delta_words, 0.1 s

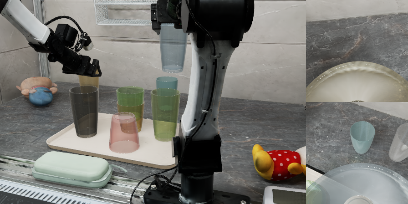R 57 93 919, -6 62 78, 100 0 7, 82. L -248 286 1235, 37 57 74, 89 0 -45, 91. Camera 403, 0 31 95, 100 0 0

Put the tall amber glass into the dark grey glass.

R left 11 down 17 near 21 tipnear 1 ccw 2 close 41 L open 1
